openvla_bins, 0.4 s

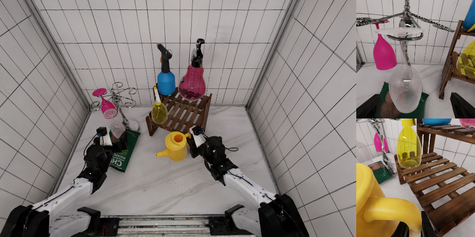R 53 96 824, -58 -42 70, 80 -45 39, 15. L -304 74 827, 6 -69 72, 100 -1 -9, 92. Camera 887, 0 -65 -76

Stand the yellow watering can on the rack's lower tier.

129 68 130 137 166 168 0 128 128 128 128 128 128 255
